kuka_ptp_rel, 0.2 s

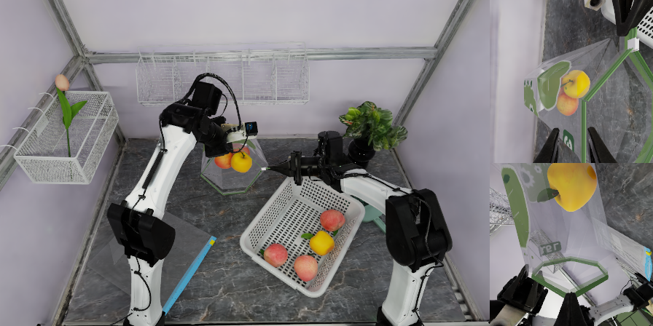R joints 16 112 78 7 -62 103, 431 -28 200, 17 96 -23, -63 -7 -77, 1. L joints -21 119 135 -72 10 66, 458 103 274, 45 -37 -82, -89 -10 -44, 25. Camera -113 62 872, 64 -1 -77, -1 -100 0

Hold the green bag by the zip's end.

R: PTP_REL {A1 -0.03, A2 0.05, A3 -0.10, A4 0.19, A5 -0.03, A6 -0.03}
R: GRIP(0.0)
L: GRIP(25.4)
